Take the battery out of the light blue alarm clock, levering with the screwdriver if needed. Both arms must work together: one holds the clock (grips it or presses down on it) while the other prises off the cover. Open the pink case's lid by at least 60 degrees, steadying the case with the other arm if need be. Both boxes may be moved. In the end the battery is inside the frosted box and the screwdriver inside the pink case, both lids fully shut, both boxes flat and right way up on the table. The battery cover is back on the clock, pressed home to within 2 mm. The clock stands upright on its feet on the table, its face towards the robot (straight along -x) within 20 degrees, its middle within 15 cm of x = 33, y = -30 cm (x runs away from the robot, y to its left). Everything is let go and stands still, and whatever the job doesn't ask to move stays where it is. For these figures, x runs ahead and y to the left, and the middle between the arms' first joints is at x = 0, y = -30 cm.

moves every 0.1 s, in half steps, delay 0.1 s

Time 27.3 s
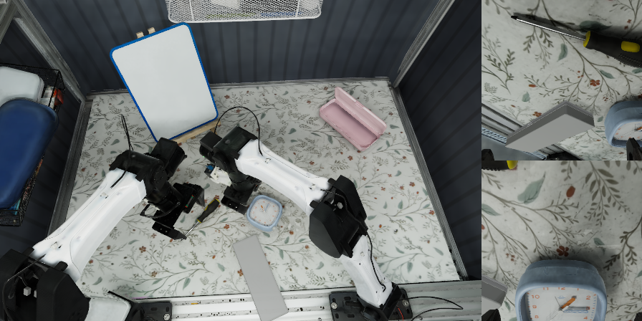C563 R502688317514599492547501588086 L466677297535592481544501590088

R499492503
R498492501
R498492501
R498492501
R498492501
R498494501
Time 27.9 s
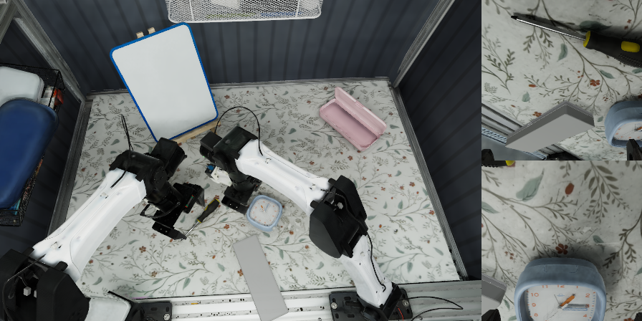C563 R502688317514599492548500588086 L466677297535592481544501590088

R498496501
hold
hold
hold
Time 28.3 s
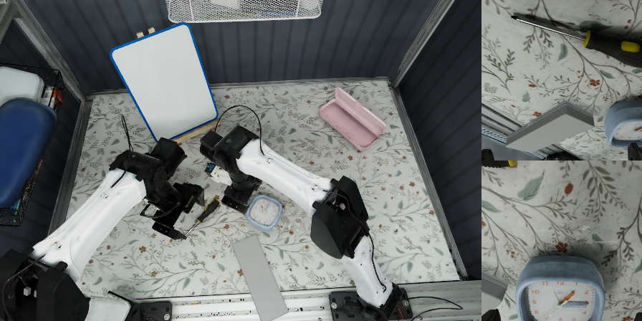C563 R502687317513599493548500588086 L466677297535592481544501590088

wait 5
R498522501496500493492
R496540500493500486492
R496542500490500485495
R503560494488500481510
R512566485487500480510
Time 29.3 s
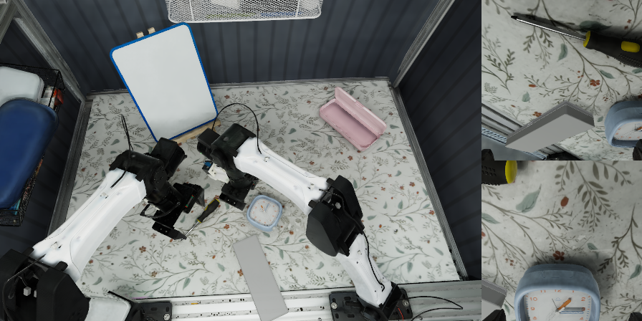C563 R500689319514599493548500588083 L466677297535592481544501590088

R514560484489498483506
R514558484490498485500
R514558484491498487500
R510556485492498489500
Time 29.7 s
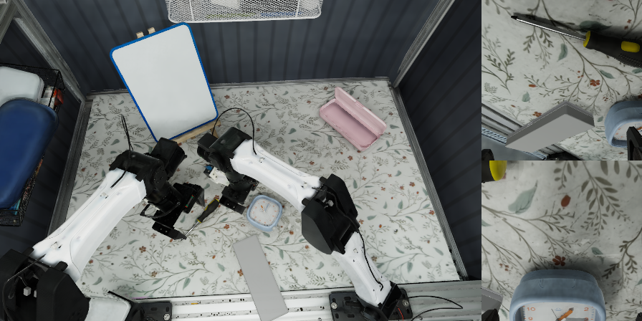C563 R501692318517598491548500588088 L466677297535592481544501590088

R510554488493498490500
R508550489494498492500
R510550488494498492500
R508544489494498492500
